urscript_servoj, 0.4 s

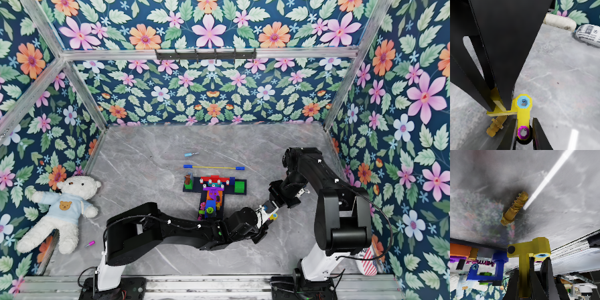R joints 2 95 68 -77 -26 59, 235 -224 106, -24 42 -87, -87 -50 0, 10. L joints -71 119 67 22 -10 -5, 203 -210 79, 43 -76 -50, -87 -49 0, 17. Camera -119 -67 883, 62 1 -78, 0 -100 -1
servoj([0.0351, 1.6643, 1.1945, -1.3362, -0.4506, 1.0298]) # right
rq_move(226) # right
servoj([-1.2444, 2.0699, 1.1662, 0.3821, -0.1726, -0.0928]) # left
rq_move(208) # left

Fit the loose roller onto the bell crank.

servoj([0.0351, 1.6643, 1.1945, -1.3362, -0.4495, 1.0298]) # right
rq_move(255) # right
servoj([-1.2441, 2.0676, 1.1680, 0.3808, -0.1726, -0.0930]) # left
rq_move(121) # left
